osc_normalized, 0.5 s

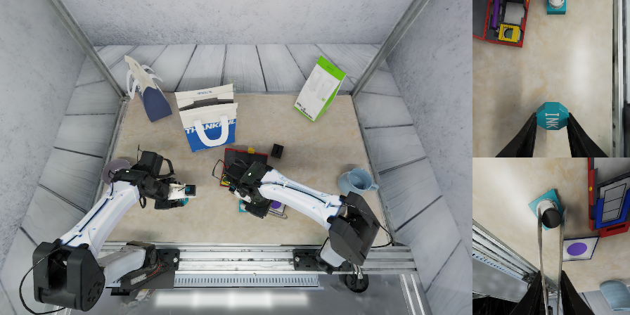R 161 -93 89, -12 -19 -98, 87 -49 -1, 25. L 198 202 79, 0 -43 -90, -100 0 -1, 40. Camera 0 0 850, 43 0 -90, 0 -100 0

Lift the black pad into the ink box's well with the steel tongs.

[0.004, 0.000, 0.001, 0.000, 0.000, 0.000, 0.57, 0.000, 0.000, 0.000, 0.000, 0.000, 0.000, 1.00]
